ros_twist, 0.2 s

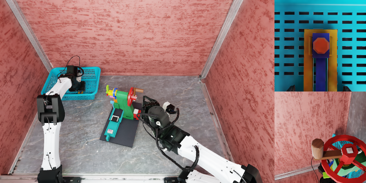R 305 -106 282, 93 28 -23, -26 5 -97, 36. L 602 333 19, 46 3 -89, 4 -100 -1, 50. Camera -123 -66 882, 63 -1 -78, 0 -100 1

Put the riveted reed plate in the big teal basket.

right_twist: {linear: {x: 0.000, y: 0.000, z: 0.000}, angular: {x: 0.00, y: 0.00, z: 0.00}}
right_gripper: {position: 0.036}
left_twist: {linear: {x: -0.010, y: -0.002, z: 0.086}, angular: {x: 0.00, y: 0.01, z: 0.00}}
left_gripper: {position: 0.050}
